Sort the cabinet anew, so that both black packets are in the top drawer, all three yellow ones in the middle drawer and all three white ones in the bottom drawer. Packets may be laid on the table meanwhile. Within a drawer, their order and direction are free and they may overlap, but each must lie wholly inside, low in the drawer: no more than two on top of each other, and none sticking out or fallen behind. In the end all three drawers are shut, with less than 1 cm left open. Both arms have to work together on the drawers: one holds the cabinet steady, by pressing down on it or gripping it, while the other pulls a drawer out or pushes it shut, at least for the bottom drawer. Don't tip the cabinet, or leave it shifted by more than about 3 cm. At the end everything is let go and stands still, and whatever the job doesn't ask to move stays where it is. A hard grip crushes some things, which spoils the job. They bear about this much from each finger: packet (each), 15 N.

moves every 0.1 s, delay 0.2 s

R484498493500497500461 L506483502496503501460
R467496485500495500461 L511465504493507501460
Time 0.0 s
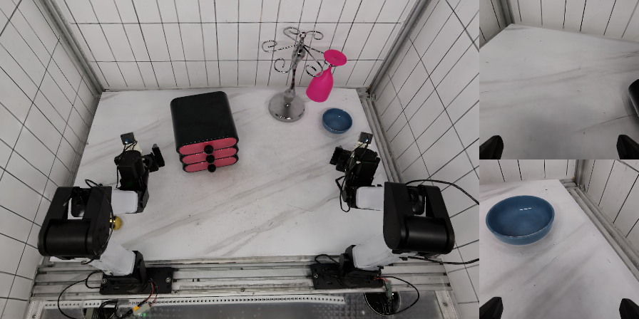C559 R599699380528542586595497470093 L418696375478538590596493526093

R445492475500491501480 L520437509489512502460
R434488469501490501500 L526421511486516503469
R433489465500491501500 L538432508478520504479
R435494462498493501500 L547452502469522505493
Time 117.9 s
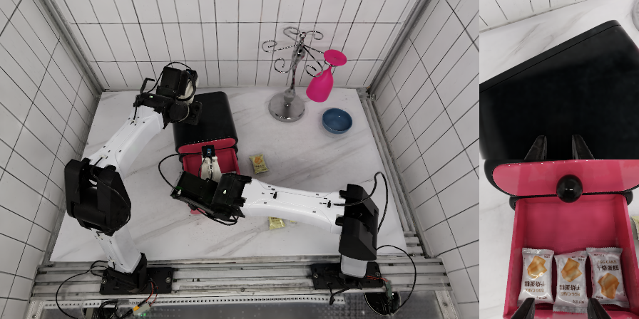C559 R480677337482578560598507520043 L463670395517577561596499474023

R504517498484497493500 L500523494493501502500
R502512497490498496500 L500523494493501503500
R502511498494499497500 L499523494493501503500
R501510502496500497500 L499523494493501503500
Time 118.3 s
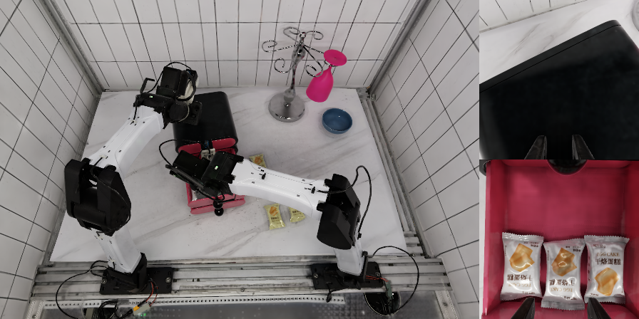C559 R482683338489590541597502523043 L463670395517577561596499474023

R500508504498501498500 L500523494493501502500
R500508505498501498500 L500523494493501502500
R500507505 L499523494493500503500
R500505504 L499523494493501503500
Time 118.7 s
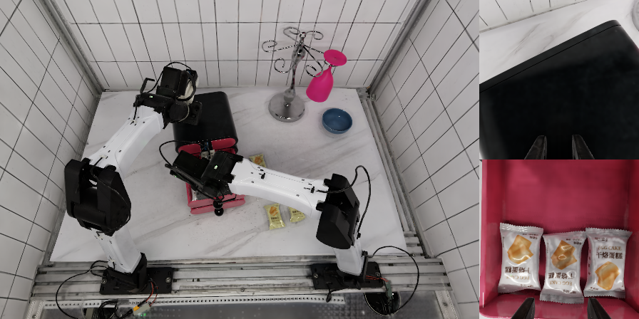C559 R482685337490592538597501524043 L463670395517577561596499474023

R500501502 L500523494493501503500
L500523494493501502500
L500523494493501502500
L500523494493501502500
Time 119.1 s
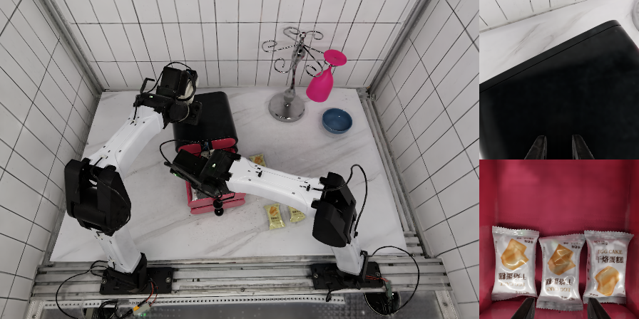C559 R482686338491592537597500524043 L463670395517577561596499474023

L500523494493501503500
L500523494493501503500
R500503501500501500500 L499523494493501503500
R499506502 L500523494493501502500
R499507502 L500523494493501502500
R499510503501502500500 L500523494493501503500
R499511504 L499523494493501503500
R500512505 L499523494493501503500
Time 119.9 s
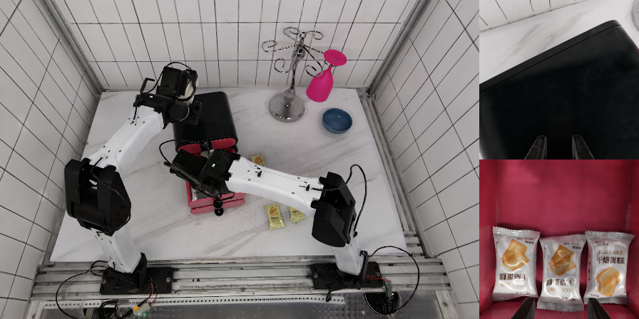C559 R482686338491593537597500524043 L463670395517577561596499474023

R501514505500503499500 L500523494493501502500
R502516505500504499500 L500523494493501502500
R502515505500504499500 L500523494493501503500
R501514505501503500500 L499523494493501503500
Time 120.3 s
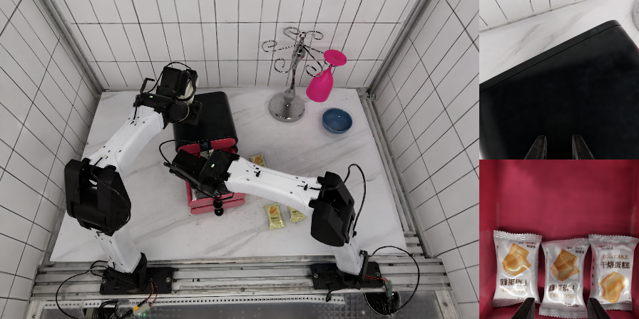C559 R481688339491592537597500523043 L463670395517577561596499474023

R502514505501503500500 L499523494493500503500
R502514504501503500500 L500523494493501502500
R502514504501503500500 L500523494493501502500
R502515504500503499500 L500523494493501502500
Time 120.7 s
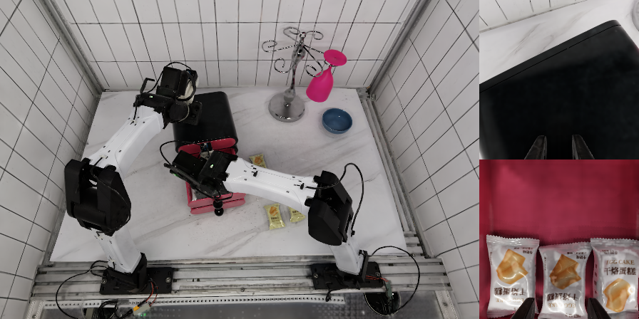C559 R481691340491592537598500522043 L463670395517577561596499474023

R502515505500503499500 L500523494493501503500
R502516504500503499500 L499523494493501503500
R502515504501503500500 L499523494493501503500
R502514502 L500523494493501502500
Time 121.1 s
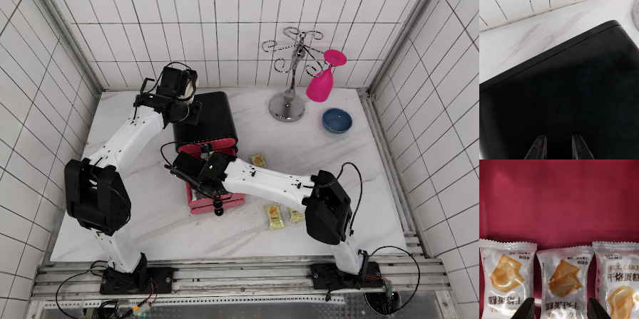C559 R481693341492593537598500521043 L463670395517577561596499474023

R502515502 L500523494493501502500
R502515503 L499523494493500503500
R502514503 L499523494493501503500
R502512503 L500523494493501502500
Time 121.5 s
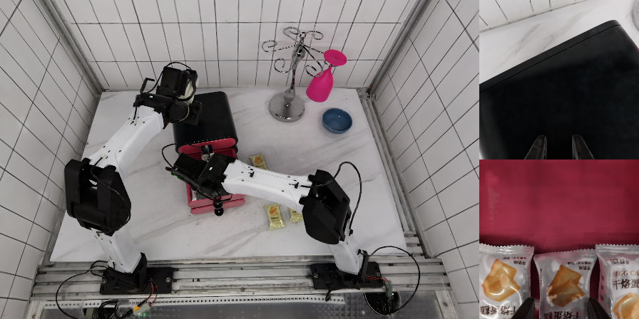C559 R481695341492593537598500521043 L463670395517577561596499474023

R503510502 L500523494493501502500
R503510502 L500523494493501502500
R503510502 L500523494493501503500
R503508502 L499523494493501503500
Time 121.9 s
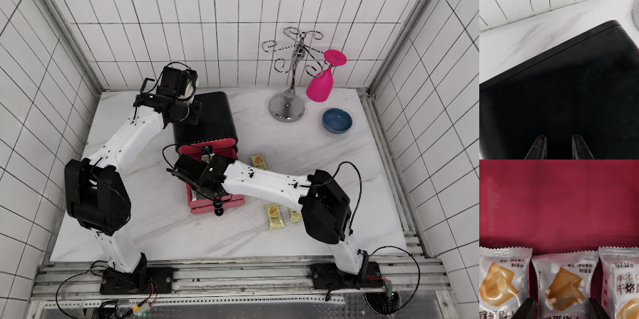C559 R481697341492592537598501520043 L463670395517577561596499474023

R502507501 L500523494493501503500
R501504501 L500523494493501502500
L500523494493501502500
L500523494493501502500
